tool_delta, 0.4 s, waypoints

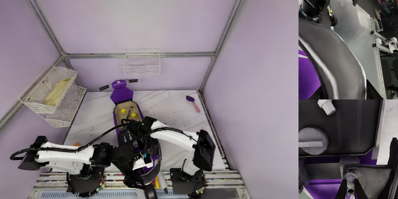R -19 721 259, 0 100 0, 95 0 31, 12. L -33 679 83, 69 57 -45, -2 -61 -79, 49. Camera 869, -1 76 65, 100 1 0

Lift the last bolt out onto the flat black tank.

R500500501499500438488 L500500500500500500483
